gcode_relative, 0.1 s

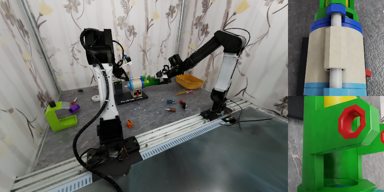R 388 -124 106, 63 52 -57, 68 -2 73, 56. L 397 119 158, 0 -70 -71, -100 0 0, 20. Camera -328 326 430, 80 -37 -48, -42 -91 0

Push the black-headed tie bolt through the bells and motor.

T1 G91 G1 X0.0 Y0.0 Z0.0 A-0.1 B0.1 C0.2 S15.3
T2 G91 G1 X-1.3 Y-0.1 Z0.5 A-0.4 B-2.6 C0.0 S0.0
